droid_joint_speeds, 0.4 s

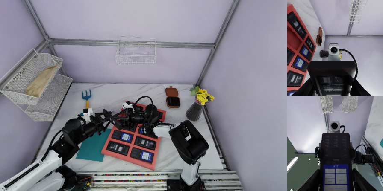R joints 37 106 54 66 -65 105, 256 80 245, -21 97 9, -9 8 -99, 55. L joints -26 48 25 15 16 -87, 271 118 247, 73 -67 -13, 9 -10 99, 55. Camera -98 -54 862, 65 0 -76, 3 -100 3

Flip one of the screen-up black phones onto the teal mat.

[-0.01, 0.00, 0.02, -0.04, -0.02, -0.03, 0.15, 0.00, 0.00, 0.00, 0.00, 0.00, 0.00, 0.57]
